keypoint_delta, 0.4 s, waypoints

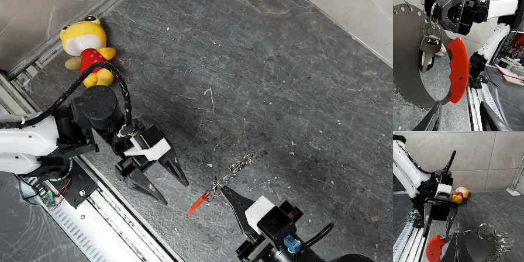R 49 471 30, -67 15 73, 74 2 67, 1. L -43 561 47, 70 3 -72, -68 -27 -68, 49. Camera 750, 0 97 26, 100 0 0

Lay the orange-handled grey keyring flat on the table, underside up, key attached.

R500492501501499501494499495 L504489500496499497504495503
